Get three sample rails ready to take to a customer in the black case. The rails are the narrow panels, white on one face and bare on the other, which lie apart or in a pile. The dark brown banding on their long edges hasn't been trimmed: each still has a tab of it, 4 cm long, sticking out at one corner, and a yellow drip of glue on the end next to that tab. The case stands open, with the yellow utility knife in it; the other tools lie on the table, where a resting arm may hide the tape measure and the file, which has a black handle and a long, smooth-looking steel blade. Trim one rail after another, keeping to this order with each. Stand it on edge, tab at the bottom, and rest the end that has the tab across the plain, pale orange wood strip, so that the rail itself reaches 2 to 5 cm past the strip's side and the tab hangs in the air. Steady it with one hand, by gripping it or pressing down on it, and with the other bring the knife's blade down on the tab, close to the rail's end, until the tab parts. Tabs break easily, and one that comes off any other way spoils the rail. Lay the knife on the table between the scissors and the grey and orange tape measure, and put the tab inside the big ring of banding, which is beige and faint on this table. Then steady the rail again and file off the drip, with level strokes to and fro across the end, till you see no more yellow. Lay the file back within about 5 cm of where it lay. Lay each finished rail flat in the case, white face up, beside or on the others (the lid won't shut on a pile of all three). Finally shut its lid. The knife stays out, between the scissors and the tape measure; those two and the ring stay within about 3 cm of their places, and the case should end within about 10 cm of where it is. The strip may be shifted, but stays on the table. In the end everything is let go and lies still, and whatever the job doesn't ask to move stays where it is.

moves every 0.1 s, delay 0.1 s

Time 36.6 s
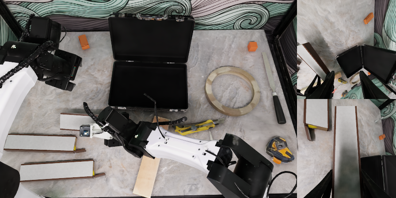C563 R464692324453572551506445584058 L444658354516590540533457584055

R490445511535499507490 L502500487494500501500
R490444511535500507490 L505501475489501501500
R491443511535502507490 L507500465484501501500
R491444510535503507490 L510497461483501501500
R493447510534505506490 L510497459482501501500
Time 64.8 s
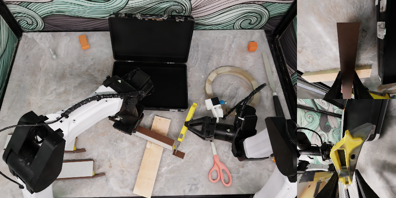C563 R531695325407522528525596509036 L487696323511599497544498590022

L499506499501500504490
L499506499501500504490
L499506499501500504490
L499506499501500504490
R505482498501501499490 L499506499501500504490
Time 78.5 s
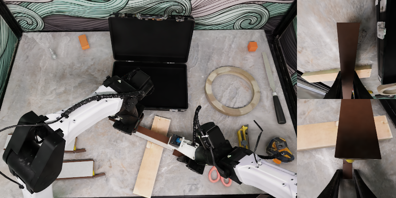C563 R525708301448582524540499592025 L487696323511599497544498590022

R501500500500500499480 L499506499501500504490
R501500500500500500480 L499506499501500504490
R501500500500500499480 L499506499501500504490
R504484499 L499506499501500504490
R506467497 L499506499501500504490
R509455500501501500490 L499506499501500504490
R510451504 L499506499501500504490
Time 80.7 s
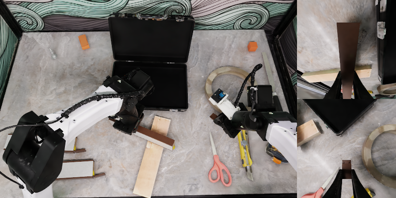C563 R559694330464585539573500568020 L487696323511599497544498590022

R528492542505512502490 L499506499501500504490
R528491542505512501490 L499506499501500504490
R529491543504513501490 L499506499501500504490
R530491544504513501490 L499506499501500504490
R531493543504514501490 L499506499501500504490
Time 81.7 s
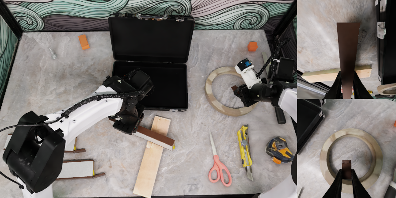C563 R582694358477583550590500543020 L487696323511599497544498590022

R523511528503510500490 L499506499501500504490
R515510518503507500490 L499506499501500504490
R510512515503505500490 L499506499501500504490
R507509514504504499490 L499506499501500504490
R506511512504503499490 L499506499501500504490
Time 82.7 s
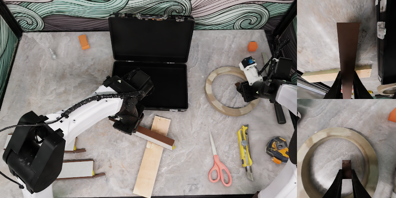C563 R588703365482583553594499535020 L487696323511599497544498590022

R503512504 L499506499501500504490
R503512504 L499506499501500504490
R503510505 L499506499501500504490
R503506505 L499506499501500504490
R503504504 L499506499501500504490
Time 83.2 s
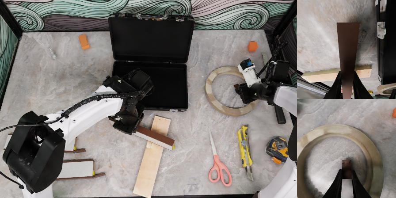C563 R588707365482583553594499535020 L487696323511599497544498590022

R503502504 L499506499501500504490
R503503503 L499506499501500504490
R503503503 L499506499501500504490
R502503502 L499506499501500504490
R502502501 L499506499501500504490
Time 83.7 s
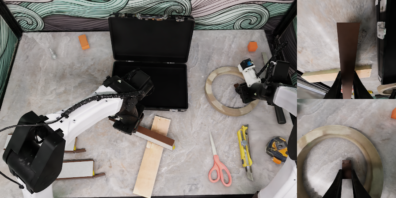C563 R588707366482582554594498534020 L487696323511599497544498590022

R502501501 L499506499501500504490
L499505499501500504490
L499506499501500504490
L499506499501500504490
L499506499501500504490
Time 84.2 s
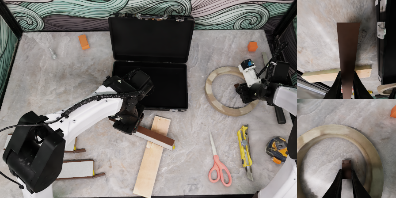C563 R589708366482582554594498533020 L487696323511599497544498590022

L499506499501500504490
R500499500500500500514 L499505499501500504490
R500499500500500500514 L499506499501500504490
R501478499500501500513 L499506499501500504490
R502458499 L499506499501500504490
R509447497497504499517 L499506499501500504490
R517439498496506498516 L499506499501500504490
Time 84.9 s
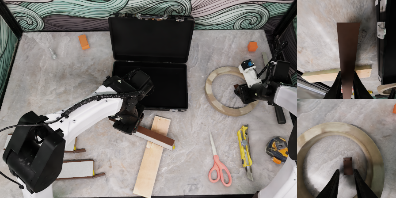C563 R589703365483584552595500532041 L487696323511599497544498590022

R526452491491510498508 L499506499501500504490
R532472481485513498500 L499506499501500504490
R534487473480515498500 L499506499501500504490
R535492472478516498500 L499506499501500504490
R535496473478516498500 L499506499501500504490
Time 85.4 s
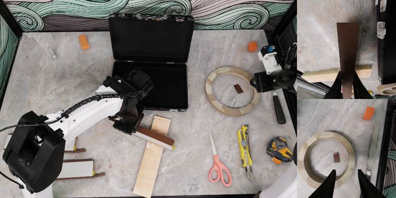C563 R601690364493589546598499518049 L487696323511599497544498590022

R535499472478515498500 L499506499501500504490
R522501475482511499500 L499506499501500504490
R519503477486508499500 L499506499501500504490
R516505480488506500500 L499506499501500504490
R517505484490505500500 L499506499501500504490
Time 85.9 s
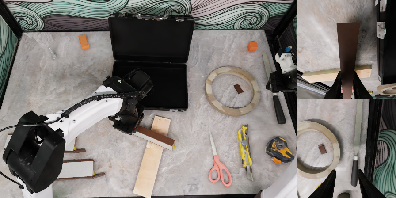C563 R613690357501596528600499502049 L487696323511599497544498590022

R516505488493504499500 L499506499501500504490
R512505490496502499500 L499506499501500504490
R508504493 L499506499501500504490
R506505494 L499506499501500504490
R506507494 L499506499501500504490
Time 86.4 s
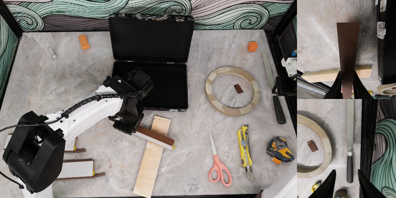C563 R619692354502597522600498497049 L487696323511599497544498590022

R505509494 L499506499501500504490
R505509494497498500500 L499506499501500504490
R503508495498498500500 L499506499501500504490
R501505496 L499506499501500504490
R500503496 L499506499501500504490
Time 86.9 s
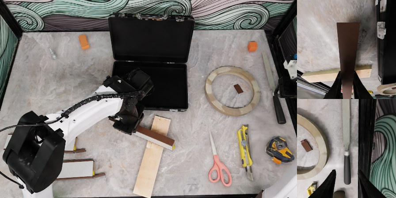C563 R622695353503598522600498496049 L487696323511599497544498590022

R499502497 L499506499501500504490
R498502496 L499506499501500504490
R498502496 L499506499501500504490
R498502496 L499505499501500504490
R498501497 L499506499501500504490
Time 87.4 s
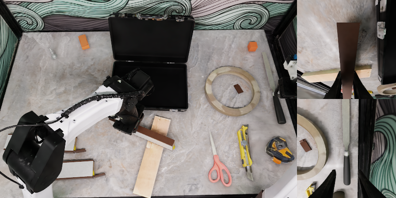C563 R622695353503598522600498497049 L487696323511599497544498590022

R499500497 L499506499501500504490
R499500497 L499506499501500504490
R499500498 L499506499501500504490
L499506499501500504490
L499506499501500504490
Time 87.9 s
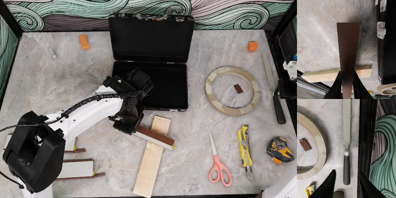C563 R622695353503598521600498498049 L487696323511599497544498590022

L499506499501500504490
L499506499501500504490
L499506499501500504490
R500510501500501500495 L499506499501500504490
R500519501500501500495 L499505499501500504490
R500521501 L499506499501500504490
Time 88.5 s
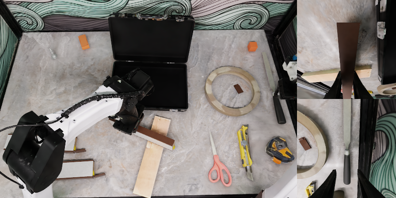C563 R621697352502598520600498498044 L487696323511599497544498590022

R501521503 L499506499501500504490
R503517506 L499506499501500504490
R503515506502502499500 L499506499501500504490
R503513506 L499506499501500504490
R502512505 L499506499501500504490
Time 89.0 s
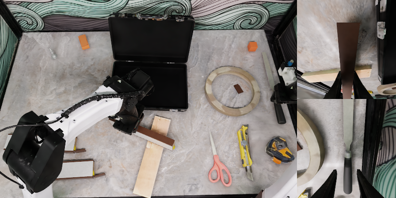C563 R621704351502598519600498498044 L487696323511599497544498590022

R502511505 L499506499501500504490
R501511504 L499505499501500504490
R501511504 L499506499501500504490
R501510503 L499506499501500504490
R501507504 L499506499501500504490
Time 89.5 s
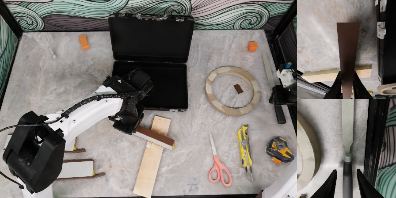C563 R621707352502598519600498498044 L487696323511599497544498590022

R501504504 L499506499501500504490
R501503503 L499506499501500504490
R500502503 L499506499501500504490
R500503503 L499506499501500504490
R500502502 L499505499501500504490
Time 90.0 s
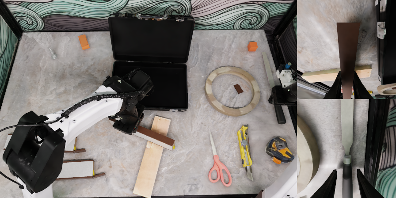C563 R622708352503598520600498497044 L487696323511599497544498590022

R500502501 L499506499501500504490
L499506499501500504490
L499506499501500504490
L499506499501500504490
R500500500500500500460 L499505499501500504490
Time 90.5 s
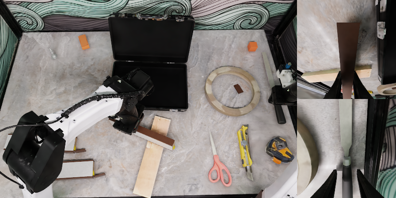C563 R622709353503598520600498496044 L487696323511599497544498590022

R500500500500500500460 L499506499501500504490
R499477499500500500477 L499506499501500504490
R498453498500500500480 L499506499501500504490
R495440495500500500480 L499506499501500504490
R491430493502501499480 L499506499501500504490
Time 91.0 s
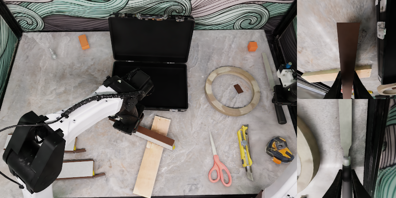C563 R621706351502598517600499496020 L487696323511599497544498590022

R484436488504502498490 L499506499501500504490
R477445484505503498490 L499506499501500504490
R468462479504503498490 L499506499501500504490
R463477475502504499490 L499506499501500504490
R463484474502505499490 L499506499501500504490
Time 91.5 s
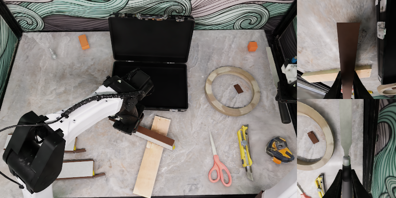C563 R612691343503599517600499493020 L487696323511599497544498590022

R466484476504505498490 L499506499501500504490
R469482479506506497490 L499506499501500504490
R470480482507506497490 L499506499501500504490
R470481483507506497490 L499506499501500504490
R469483482507507497490 L499506499501500504490
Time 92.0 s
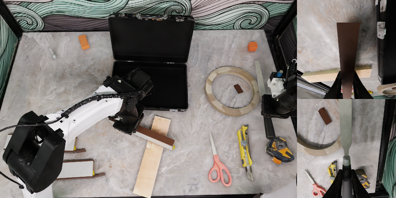C563 R599691332503599514599499488020 L487696323511599497544498590022

R468484480506507498490 L499506499501500504490
R469485480506507498490 L499506499501500504490
R469485480506507498490 L499505499501500504490
R469487478505508498490 L499506499501500504490
R469488476504508498490 L499506499501500504490
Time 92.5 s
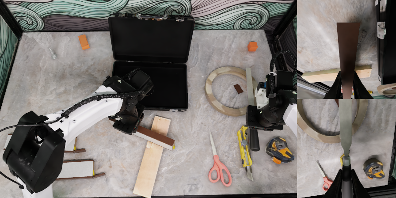C563 R583690321505599516599497483020 L487696323511599497544498590022

R469489475504509498490 L499506499501500504490
R470489474504509498490 L499506499501500504490
R470490474504509498490 L499506499501500504490
R471490474503510499490 L499506499501500504490
R472490474503510499490 L499506499501500504490
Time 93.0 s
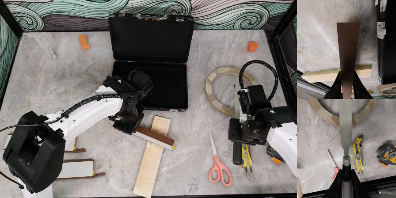C563 R569689311507598516598496479020 L487696323511599497544498590022

R472491473503511499490 L499506499501500504490
R472492472503511498490 L499506499501500504490
R472492471503511498490 L499506499501500504490
R473493472503511498490 L499506499501500504490
R474492472503512499490 L499506499501500504490
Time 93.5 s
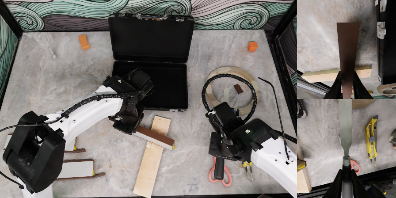C563 R552688299509598516597496474020 L487696323511599497544498590022

R475492473504513499490 L499505499501500504490
R475492473504513499490 L499506499501500504490
R474491475504512499490 L499506499501500504490
R472490477504512499490 L499506499501500504490
R470488479504512500490 L499506499501500504490
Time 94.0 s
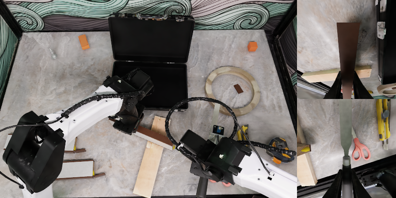C563 R540689286511598514594494468020 L487696323511599497544498590022

R469488480504512500490 L499506499501500504490
R470490480504511500490 L499506499501500504490
R470495484504510500490 L499506499501500504490
R471499488504509500490 L499506499501500504490
R473505497503508501490 L499506499501500504490
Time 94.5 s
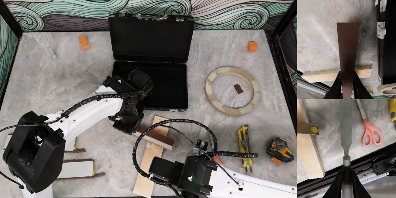C563 R527690277514598514592492461020 L487696323511599497544498590022

R473507503503506502490 L499506499501500504490
R476506506503504503490 L499505499501500504490
R478503506503501504490 L499506499501500504490
R480500505503500504490 L499506499501500504490
R483499505503500503490 L499506499501500504490
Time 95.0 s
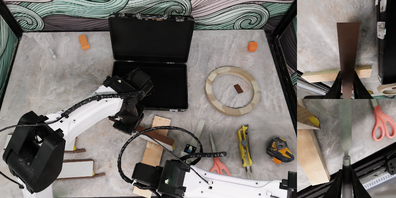C563 R520696277516598513589491455020 L487696323511599497544498590022

R485498505503499503490 L499506499501500504490
R487497504503499502490 L499506499501500504490
R488496504503499502490 L499506499501500504490
R488496505502499502490 L499506499501500504490
R488496505502499502490 L499506499501500504490
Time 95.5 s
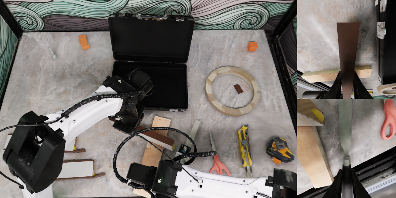C563 R516700278515598514589492455020 L487696323511599497544498590022

R490494504502499502490 L499506499501500504490
R492493504502499502490 L499506499501500504490
R494491503 L499505499501500504490
R495491503 L499506499501500504490
R496491503 L499506499501500504490
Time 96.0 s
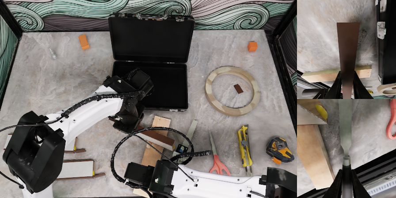C563 R515701279514598514589493455020 L487696323511599497544498590022

R496491503 L499505499501500504490
R498492502 L499505499501500504490
R500494501 L499506499501500504490
R503496500 L499506499501500504490
R503496501 L499506499501500504490
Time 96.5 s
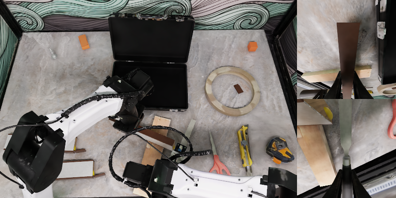C563 R513699279513598514589495455020 L487696323511599497544498590022

R501497501 L499506499501500504490
R500497501 L499506499501500504490
R499497501 L499506499501500504490
R499497500 L499506499501500504490
R499498500 L499506499501500504490
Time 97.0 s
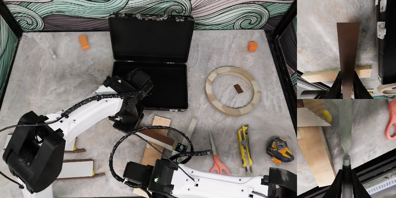C563 R514699280514598515589494455020 L487696323511599497544498590022

L499505499501500504490
L499506499501500504490
L499506499501500504490
R493502504 L499506499501500504490
R487504509 L499506499501500504490
R482506510 L499505499501500504490
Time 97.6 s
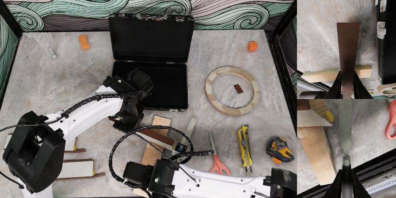C563 R513698280512598516589496455020 L487696323511599497544498590022

R483511510 L499505499501500504490
R485511501 L499506499501500504490
R481510493 L499506499501500504490
R478509486 L499505499501500504490
R475508481499500504490 L499506499501500504490
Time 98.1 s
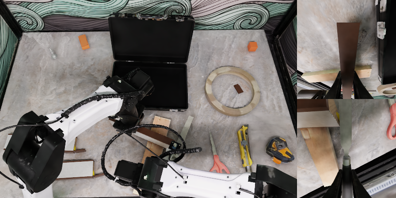C563 R510698281517597516589492455020 L487696323511599497544498590022

R475508480499500504490 L499506499501500504490
R476508482498500505490 L499506499501500504490
R482508494498500505490 L499506499501500504490
R488508505498500505490 L499506499500500504490
R492509514497500505490 L499506499500499504490
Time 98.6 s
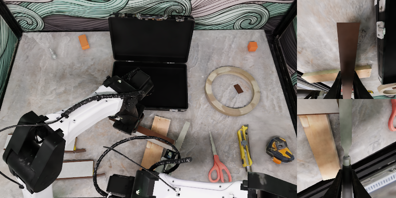C563 R507698275518597518589492455020 L487696323511599497545498589022

R495509519497499505490 L499506499500500504490
R497509521498498505490 L499506499500500504490
R498509519498497504490 L499506499501500504490
R493508506499497504490 L499506499501500504490
R488507496499497505490 L499506499500500504490
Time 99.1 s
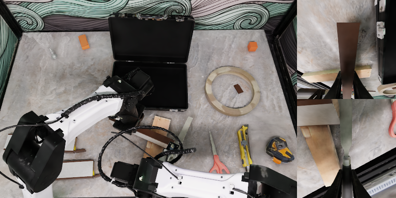C563 R509699281518597516588491453020 L487696323511599497545498590022

R484506488499497505490 L499506499500500504490
R481506482499498505490 L499506499501500504490
R479506479499498505490 L499506499500500504490
R478506480499500505490 L499506499500500504490
R484507493499501505490 L499506499500499504490
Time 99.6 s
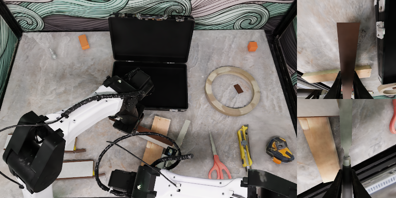C563 R507698276517597517589492455020 L487696323511599497545498589022

R489507504498501504490 L499506499500499504490
R494508513498500504490 L499506499500499504490
R497508518498499504490 L499506499500499504490
R499508522499499504490 L499506499500499504490
R501508523499498503490 L499506499500500504490
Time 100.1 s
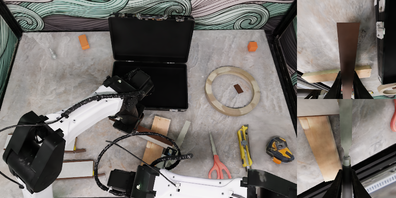C563 R507699279517597515588492453020 L487696323511599497545498589022

R496507511500497504490 L499506499500500504490
R491506501500497504490 L499506499500500504490
R486505491501497504490 L499506498500500504490
R483505485501497504490 L499506498500500504490
R481505481500498504490 L499506498500500504490
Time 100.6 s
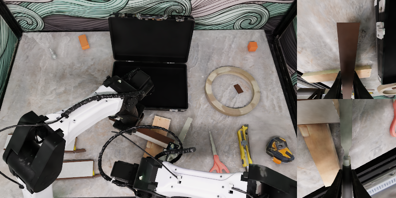C563 R508699279518597516588491454020 L487696323511599497545498590022

R479505480500499505490 L499506498500500504490
R484505492499500505490 L499506498500500504490
R489507502499500504490 L499506498500500504490
R494507513499500504490 L499506498500500504490
R497507518499500504490 L499506498500500504490
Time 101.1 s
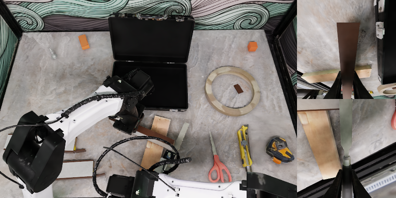C563 R506699275517597517589492455020 L487696323511599497545498589022

R499508523499499503490 L499506498500500504490
R501507524500498503490 L499506498500500504490
R497507514500497503490 L499506498500500504490
R493507504501497504490 L499506498500500504490
R487506494501497504490 L499506498500500504490
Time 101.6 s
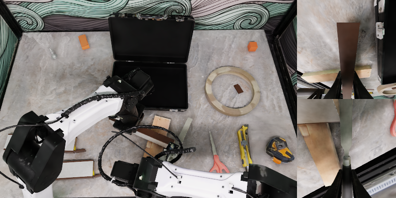C563 R508699281518597514588491453020 L487696323511599497544498590022

R485506488501498504490 L499506498500500504490
R482506482501498504490 L499506498500500504490
R480506480500499504490 L499506498500500504490
R491501486500500504490 L499506498500500504490
R503497493499501504490 L499506498500500504490
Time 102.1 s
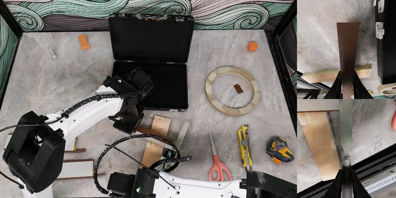C563 R506699275517597517589492455020 L487696323511599497545497589022

R515493498499501503490 L499506498500500504490
R523491500499501503490 L499506498500500504490
R527492500 L499506498500500504490
R522499500 L499506498500500504490
R521502501498501497490 L499506498500500504490
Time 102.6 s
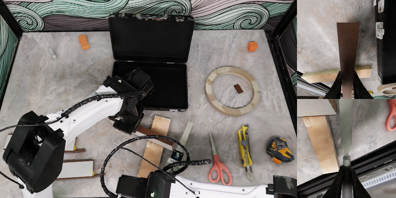C563 R510694274511598518590498456020 L487696323511599497545497589022

R520503501498501496490 L499506498500500504490
R520502501498501497490 L499506498500500504490
R519500501498501497490 L499506498500500504490
R518501501498501497490 L499506498500500504490
R518502501498501497490 L499506498500500504490
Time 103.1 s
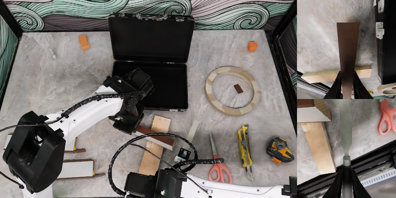C563 R515692275511598518590498456020 L487696323511599497545497589022

R518503500498501497490 L499506498500500504490
R518503500498501497490 L499506498500500504490
R514504500498501497490 L499506498500500504490
R511505500498501497490 L499506498500500504490
R509507500498501497490 L499506498500500504490
